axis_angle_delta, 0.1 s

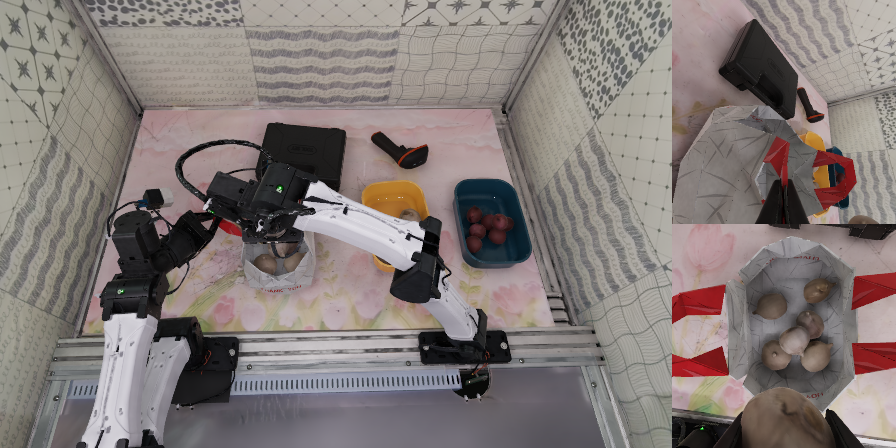R 190 111 234, 38 13 -91, 7 -99 -12, 49. L 229 229 217, 79 -48 -37, 4 -57 82, 4. Camera -188 4 925, 49 -3 -87, -3 -100 1

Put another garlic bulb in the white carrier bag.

right position: 5.2 1.1 -7.6; rotation: -0.82 -0.10 -0.57 4.6; gripper: 4.5
left position: 0.0 0.0 0.0; gripper: 0.0
